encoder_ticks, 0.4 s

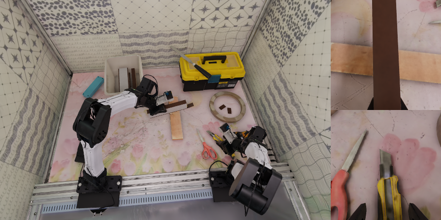R joints -33 56 13 -31 -40 -66, 186 -298 36, 54 41 -74, 61 -79 1, 52. L joints -32 113 77 -24 27 41, 357 -5 87, 12 -64 -76, -98 -18 -1, 22. Camera -158 9 920, 52 -2 -85, -4 -100 0
1667,2680,2199,1695,1595,1294,52,1688,3339,2929,1770,2360,2518,22

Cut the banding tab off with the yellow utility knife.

1685,2727,2172,1789,1600,1315,51,1688,3339,2928,1768,2361,2518,0
